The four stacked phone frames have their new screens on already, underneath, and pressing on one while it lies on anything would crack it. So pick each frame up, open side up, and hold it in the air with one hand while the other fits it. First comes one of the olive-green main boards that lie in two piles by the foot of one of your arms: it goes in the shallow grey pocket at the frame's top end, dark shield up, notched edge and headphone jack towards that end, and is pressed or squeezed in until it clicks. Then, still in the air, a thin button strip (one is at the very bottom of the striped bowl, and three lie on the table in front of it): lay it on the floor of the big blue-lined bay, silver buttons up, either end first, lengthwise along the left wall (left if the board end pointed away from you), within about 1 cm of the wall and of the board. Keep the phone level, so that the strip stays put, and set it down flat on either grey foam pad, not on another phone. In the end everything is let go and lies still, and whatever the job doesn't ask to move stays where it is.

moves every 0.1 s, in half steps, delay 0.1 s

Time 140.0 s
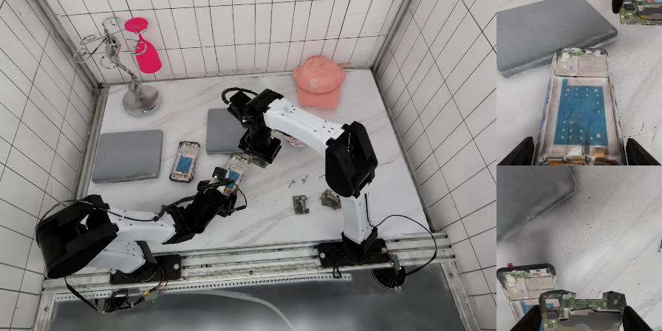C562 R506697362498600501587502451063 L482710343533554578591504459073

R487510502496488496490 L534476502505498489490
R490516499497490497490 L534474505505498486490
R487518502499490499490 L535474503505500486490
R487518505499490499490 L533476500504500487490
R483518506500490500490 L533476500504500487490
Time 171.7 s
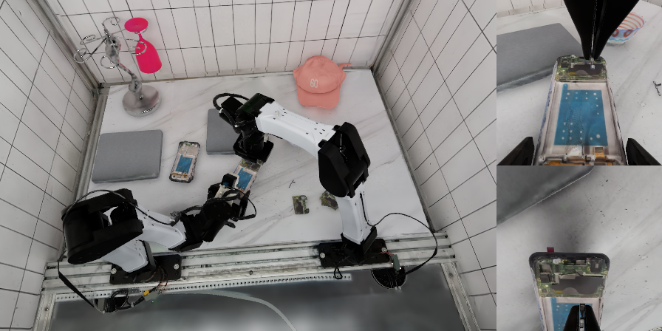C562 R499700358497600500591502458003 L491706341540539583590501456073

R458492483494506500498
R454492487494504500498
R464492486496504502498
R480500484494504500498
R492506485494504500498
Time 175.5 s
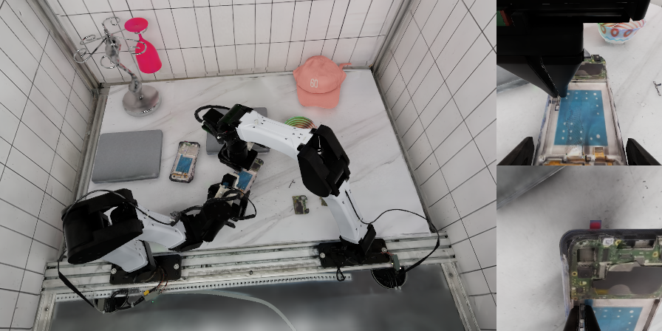C562 R491707356499600498590500456003 L491707341540539583590501456073

R500492503
R499492501
R499492501
R499492501
R499492501
R499494501
R499494501
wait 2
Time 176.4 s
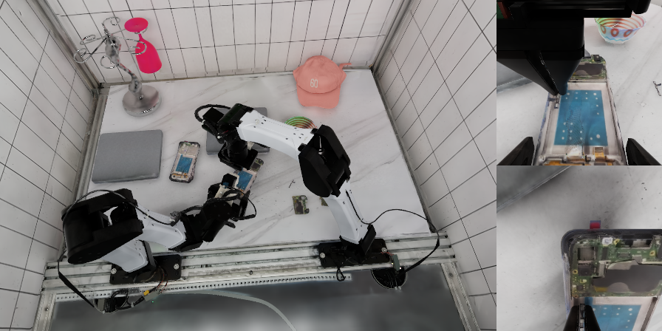C562 R491706356498600499590501456003 L491707341540539583590501456073

hold
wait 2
R501500499500500500514
R501500499500500500506
R501502499
hold
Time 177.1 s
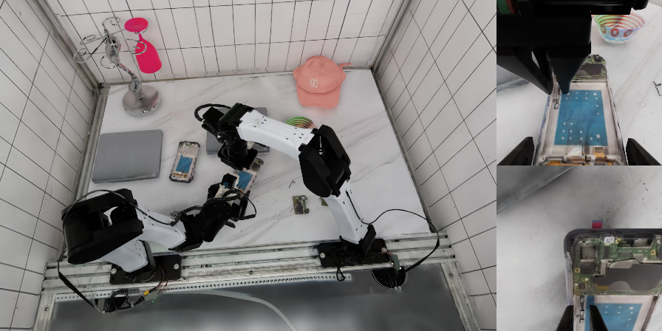C562 R491705356498600499590501456010 L491707341540539583590501456073

hold
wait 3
R501504499
R501490499
R500476500501500501500
R504448498503500503500
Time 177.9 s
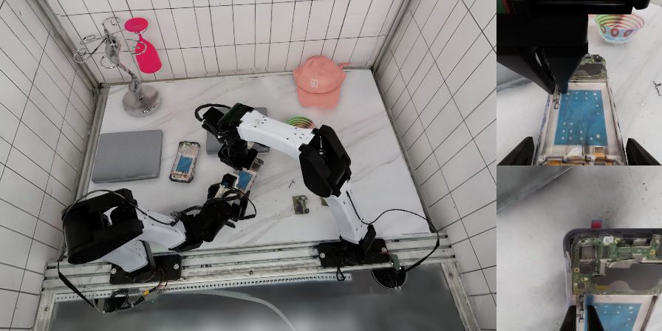C562 R491705356498600499590501456007 L491707341540539583590501456073

R507422498503500506500
R535432492504504504500 L497500509500498500490
R563458482501506501500 L495500514500496500490
R574488479498508496500 L495500517500494500490
R576510483497510494500 L494496530499492499490
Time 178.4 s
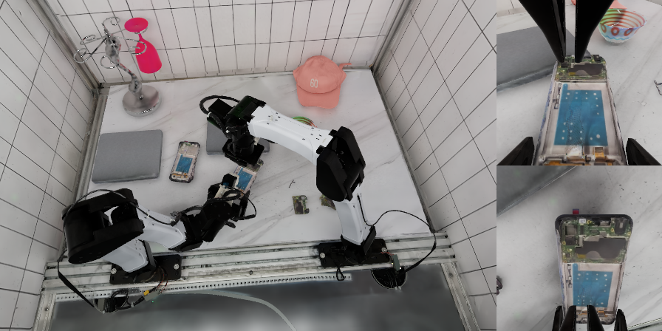C562 R499694353495600501589504454007 L490707342540540583590501456073

R569520488498508496500 L493494543500488497490
R577524485498508496500 L492490553500486497490
R577518488501508499500 L493488560501486496490
R576516489503508500500 L492486564503486497490
R576518489503508500500 L491486568503484497490
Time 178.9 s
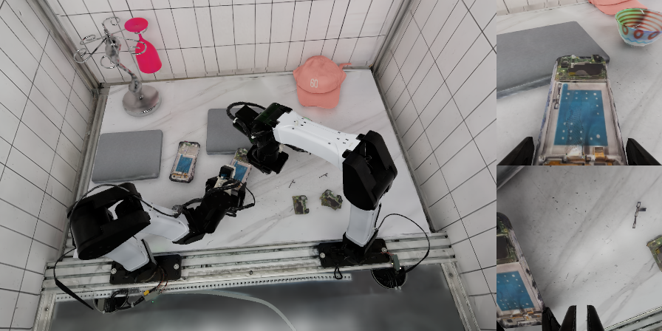C562 R515698348498600499585501447007 L486708350531541586594501465073

R551514496 L499486548503490497490
R551516496503502500500 L497484550503490497490
R558516494503502500500 L493486554503488497490
R576522486500504497500 L488488568501484499490
R556514493 L493490551501488499490
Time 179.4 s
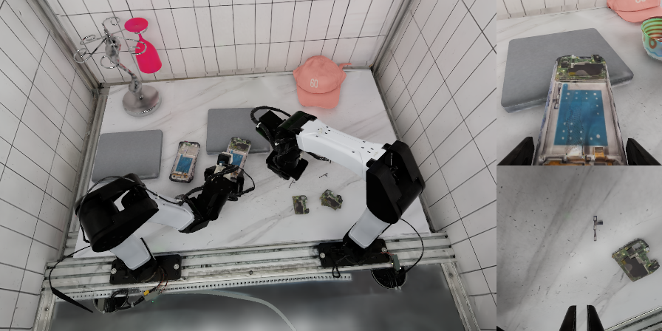C562 R529701345498600499582501442007 L484707361523541589597501475073

R554514493501502499500 L495490550501490499490
R561518491501502499500 L492492553501488499490
R579522483500504497500 L485490568501484499490
R556514490 L489490553503488500490
R542512493 L488488560503486500490
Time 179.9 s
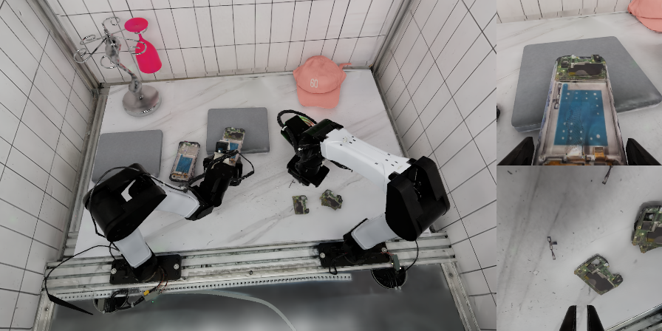C562 R542703342498600500578502437007 L482707370516541590598500483073

R537512496500498497500 L485490571501482501490
R532514495 L485490568503484500490
R539512493 L478490573503480500490
R542514493498498496500 L474494574500478500490
R537512493 L479494566500480500490
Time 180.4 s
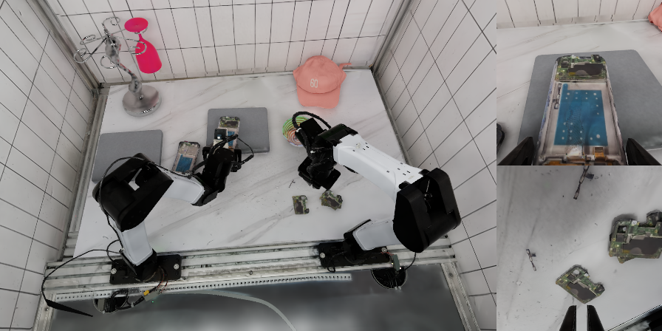C562 R550704340498600501577502436007 L479707382506541591600501493073

R538512492498500496500 L478506559503482500490
R542514490 L479520546503484500490
R552518488497502497500 L484530537501486499490
R553518487 L485522533504488498490
R534514493 L492498526508490494490
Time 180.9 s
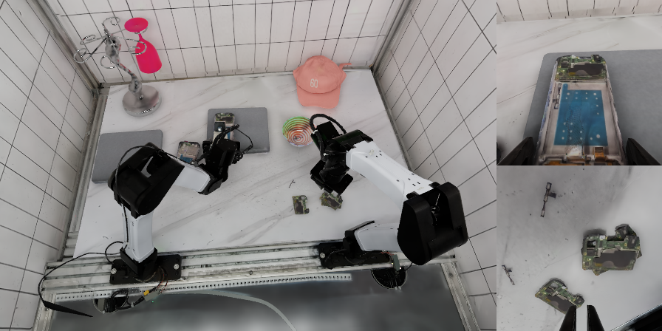C562 R559706338498600501574502432007 L476714389499544590600504500073

R528516493500496497500 L495490523511492494490
R525518496 L496488521511492494490
R524518495 L496490521510492493490
R520518499 L496494519508492494490
R511520502 L496494519508494494490
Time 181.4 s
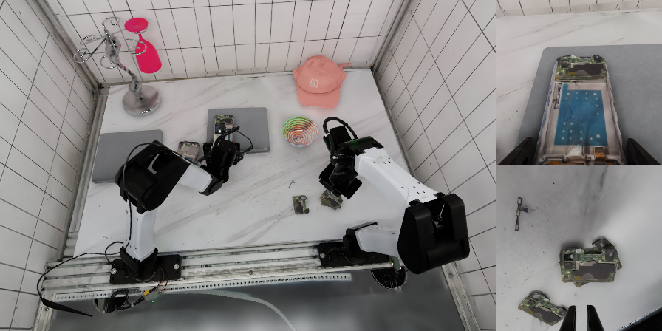C562 R564709336499600501573502432007 L476716390498543590600503500073

R510522501 L495494517508494494490
R509522503497498497500 L495498517508494494490
R509522503 L493500516507494496490
R509522503 L493502513506494497490
R507522501 L493502513506494497490
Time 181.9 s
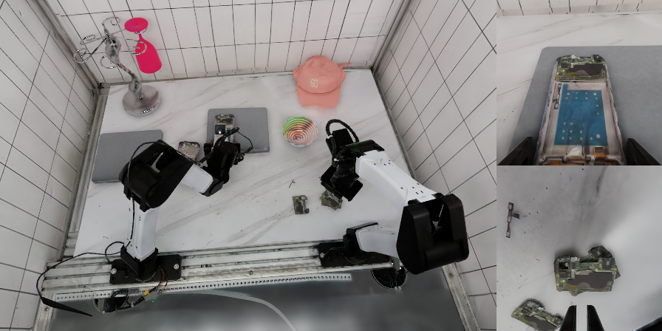C562 R565712336499600502573502432007 L476717391499541591600502501073

R507518501 L492502512504494498490
R506512503 L492500512504494498490
R504510501 L490500510
R504510498 L492498509
R504510498494498497500 L492498509
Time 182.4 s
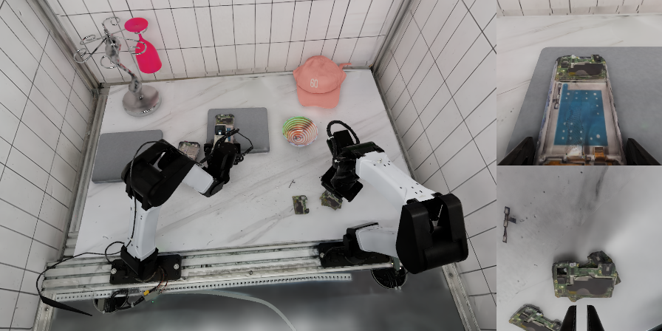C562 R565712336499600503573503432007 L477718391499541591600501501073

R504510498494498497500 L492498509
R504508498 L492498509
R501504499 L493498507
L495498506
L497498503
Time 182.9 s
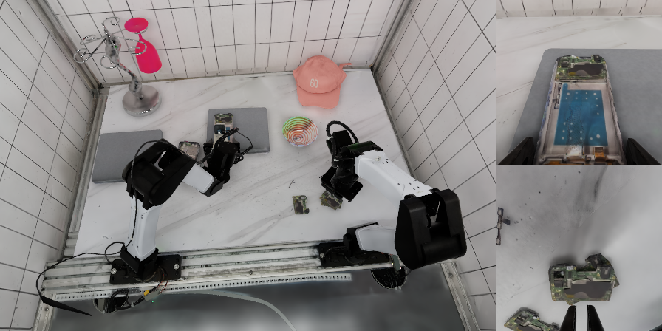C562 R566714336500600500574501433007 L476718392497540592600501503073

hold
hold
hold
hold
R500500500500500500540 L503498500500502500521
R500500500500500500540 L503498500500502500521
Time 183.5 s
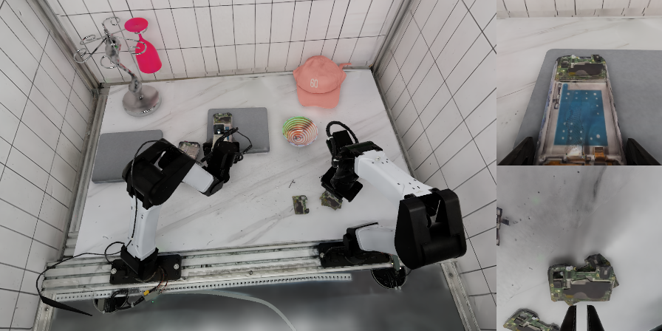C562 R566714336500600500574500433025 L475718392496540592600501504073

R500500500500500500540 L503500500500502500519
R500500500500500500536
R500500500500500500528
R500500500500500500510
hold
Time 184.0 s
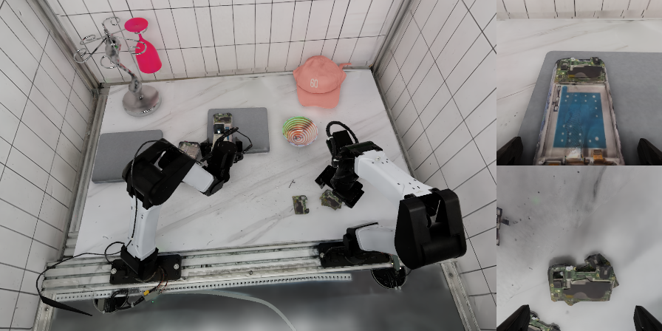C562 R566714336500600500574500433082 L475717392496539592600500504092

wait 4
L500490497
L500476497
L490452490
L482426484497502500500
L461432466496506499500
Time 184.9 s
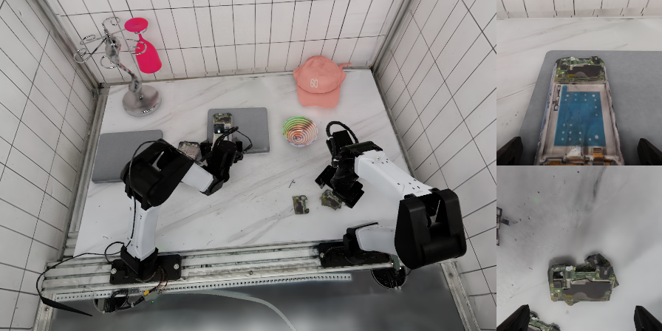C562 R566714336500600500574500433082 L475713392497540592600500503092

L442460451494510500500
L432498439489512503500
R500506500 L434512436487514505500
R501512501 L444500440492516500500
R501516501 L447488442496516499500
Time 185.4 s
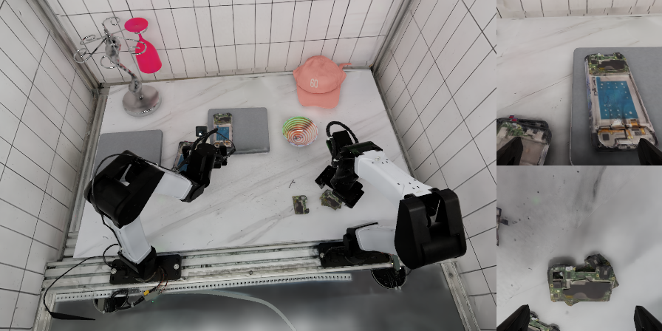C562 R566715336500600500574500433082 L461711381500546589600501499092

R502518504 L447484445497516497500
R500518506504500501500 L447486445499518499500
R500518508 L449490444499518499500
R500510508 L472494460499516499500
R499508510 L479494464499516499500
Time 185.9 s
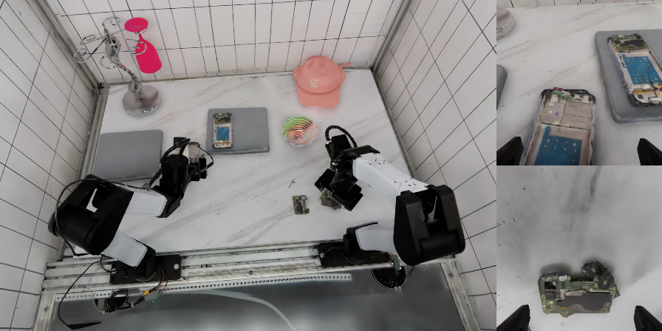C562 R566718335500600499574500433082 L447709370506548588600500494092

R499508510 L481498468497516500500
R500510506 L472502463496512502500
R499508504 L475502465496512502500
R499506504 L485504469494512500500
R500504506 L489506471493512502500
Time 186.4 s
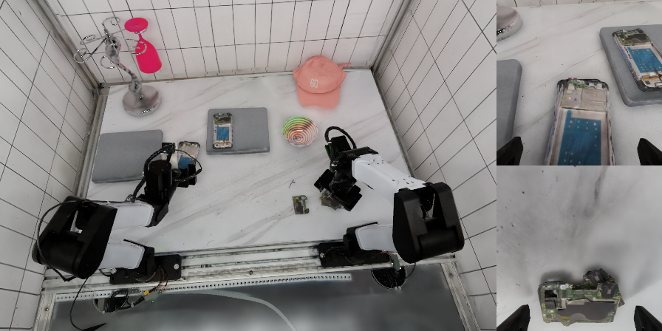C562 R566720336500600500574500433082 L441708365510548587599499489092

R500504503 L495506476494510500500
R500504503 L498514479496508502500
R500506503 L498518482496506502500
R500506503 L497520483496506502500
R500506503 L495516487
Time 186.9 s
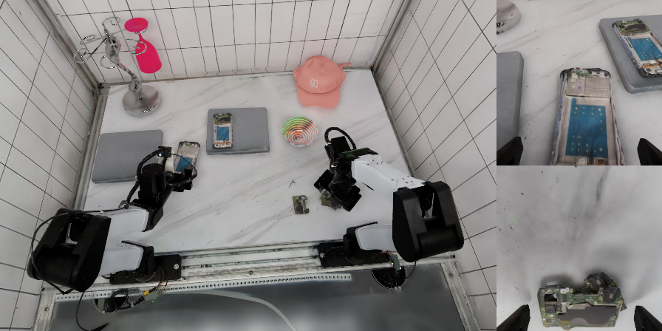C562 R566721336500600500574500433082 L440710362512551585599500486092

R499504504 L497512492
R499502504 L501506493
L503498497
L503496497
L503498497
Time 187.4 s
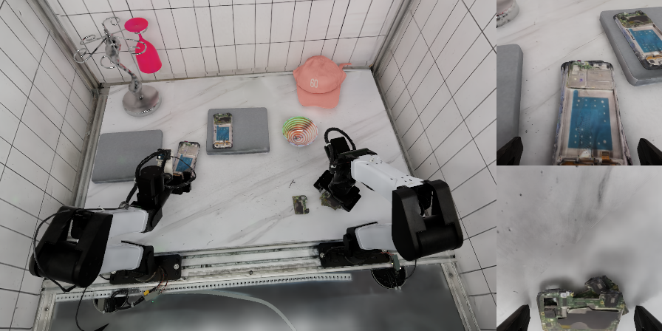C562 R566721336500600501574501433082 L439712361513551585599500485092

hold
hold
hold
hold
hold
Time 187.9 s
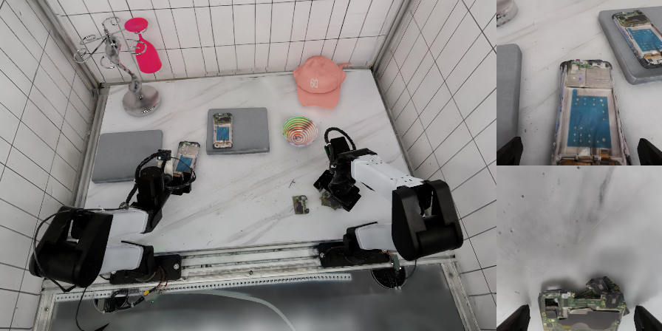C562 R566721336500600501574501433082 L439712361514551585599500485092

hold
L506506500501502501500
L511516500
L511518500
L508522500499502501500
L504514504
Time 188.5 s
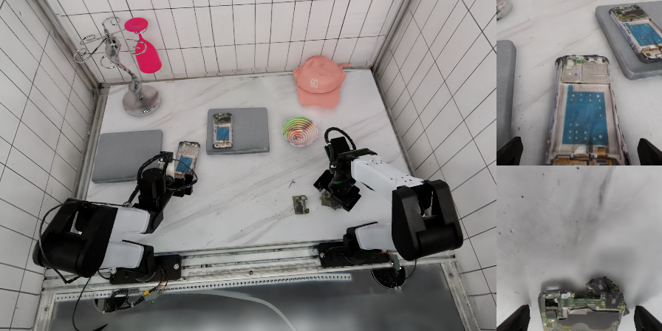C562 R566721336500600501574501433082 L441715360515551584599500483092

L504516504
L504518501501502501500
L504512501
L503512503
L502512504
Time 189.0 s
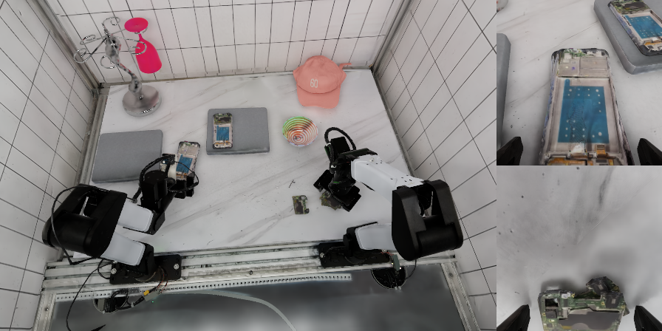C562 R566721336500600501574501433082 L441717361515551584598500482092

L501512501
L501506501
hold
hold
L500506500
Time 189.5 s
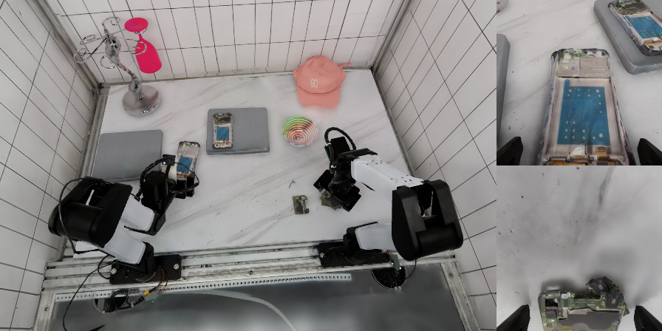C562 R566721336500600501574501433082 L441718361515550585598500482092

L500506500
L501508499
L501506499
hold
hold
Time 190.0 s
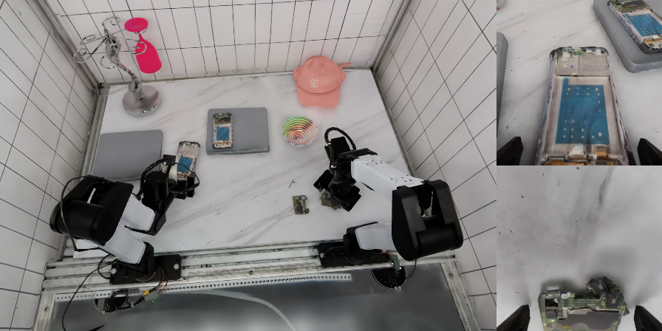C562 R566721336500600501574501433082 L441719361516551585598500482092

hold
hold
R500500500501500499460 L499498501500498500460
R500500500501500499460 L499500501500498500460
R500500500501500499460 L499500501500498500460
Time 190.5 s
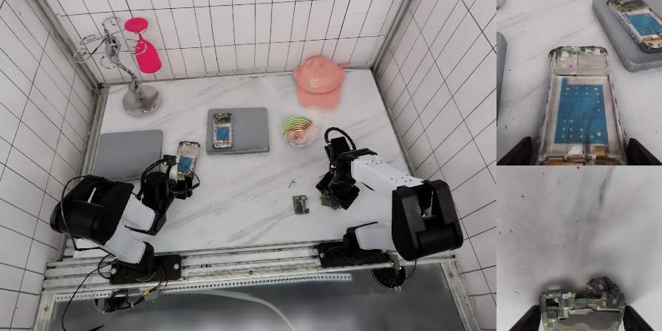C562 R566722336500600501574501433063 L441719361516551585598500482073

R501500501501500499460 L499500501500498500460
R501500501501500499460 L499500501500498500460
R501500501501500499460 L499500501500498500460
hold
hold
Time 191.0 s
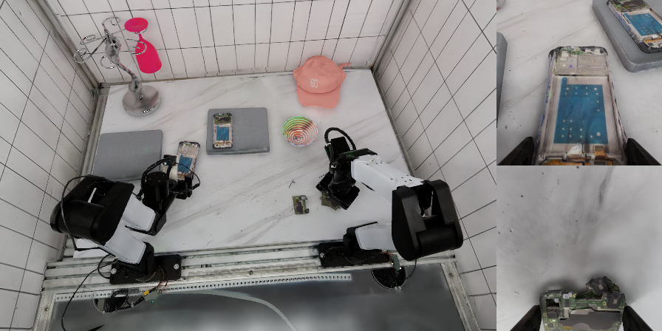C562 R566722336500600501574501433063 L442719361515551585598501482073

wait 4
R503486500 L499494501
R503472500 L500490500
R494444503 L500478500
R486418506499498501490 L501468499
R485428508 L503470500
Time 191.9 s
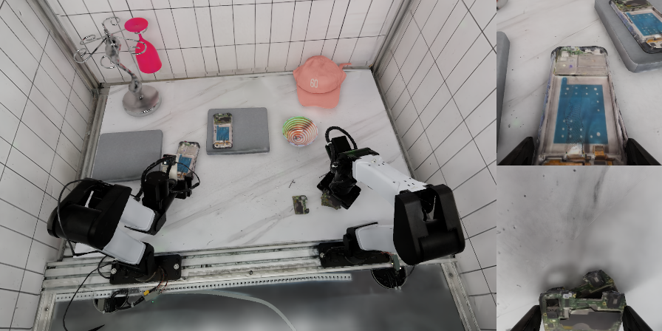C562 R566718337500600502574501433063 L441718361514551585599501483073

R468438508496496502490 L508470500
R452450504492494500490 L515472492497504500490
R442452512492494500490 L520466494
R434460523494496500490 L531464491501506499490
R430470525494496500490 L539474485499508499490
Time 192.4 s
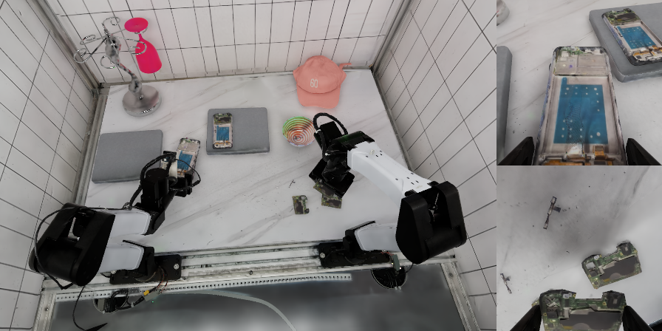C562 R556706342499600504579503438063 L444711360516550585598501481073

R422478525493494499490 L547482479499508499490
R444482519 L532484486
R444482522497498500490 L538482489503504497490
R440480523497498500490 L546480486503504497490
R420478532497494500490 L564476481504508496490
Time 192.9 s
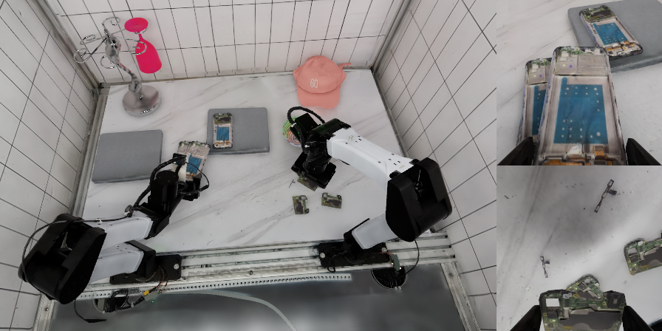C562 R543704346500600502582501443063 L453711355521553582597502474073

R437482526 L548474490505504494490
R441484525494496500490 L542476490505500494490
R440484523494496500490 L546478489505500494490
R423480529494492500490 L563480482505504494490
R438484519494494500490 L548482490504502496490
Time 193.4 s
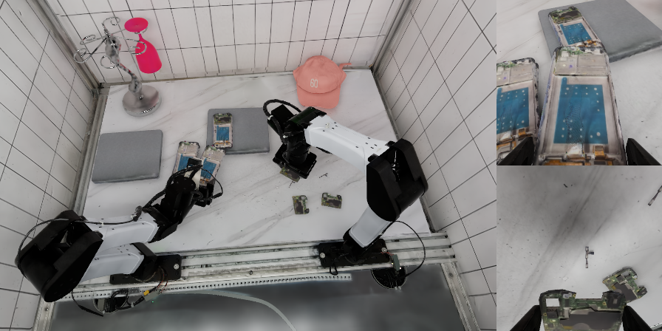C562 R529701353499600502585502448063 L466709350528552581594502466073

R441484516494494500490 L542486490504500496490
R440486517493494499490 L546484489504500496490
R424484525493492499490 L560486483504504496490
R441488516493494499490 L546484489503504494490
R449488510493494499490 L541484492503502494490
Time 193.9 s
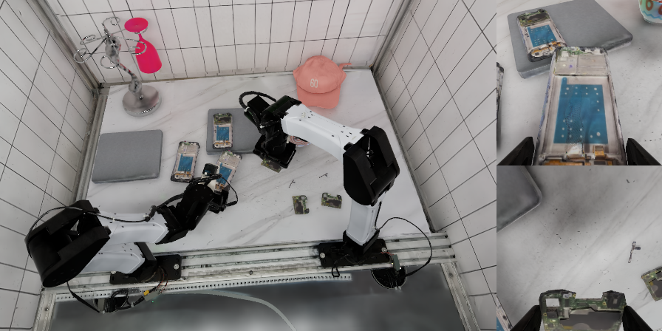C562 R515699360498600504588503453063 L477709345533552579592502460073

R459490506491494497490 L539484490
R452490510491494497490 L546488489503502497490
R456494508491494497490 L541488489
R472496501491496497490 L523490496503500497490
R481504496491498497490 L518488498
